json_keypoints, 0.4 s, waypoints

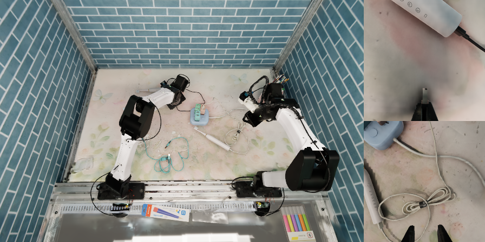R 296 -267 146, 33 25 -91, 61 -80 0, 25. L 482 68 15, 47 0 -89, 50 -83 26, 6. Camera -157 50 930, 49 -2 -87, -2 -100 1
{"right": {"points": [255.6, -297.4, 254.5, 282.2, -249.2, 145.5, 309.4, -284.9, 145.6]}, "left": {"points": [426.7, 67.9, 121.6, 489.0, 56.8, 18.8, 476.0, 78.3, 12.0]}}

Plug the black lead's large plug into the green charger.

{"right": {"points": [255.4, -297.5, 254.6, 282.2, -249.7, 145.6, 308.9, -284.7, 145.7]}, "left": {"points": [426.9, 70.3, 152.8, 484.2, 56.1, 47.9, 473.7, 72.1, 41.9]}}
